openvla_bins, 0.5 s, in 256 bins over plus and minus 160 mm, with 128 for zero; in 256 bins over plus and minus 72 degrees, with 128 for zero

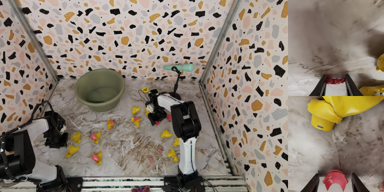R 80 169 990, -3 66 75, 83 -40 39, 53. L -467 286 871, -5 68 73, 99 -7 12, 31. Camera 876, 3 -65 -76

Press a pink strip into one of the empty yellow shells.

128 128 128 128 128 128 150 128 128 127 128 125 130 127
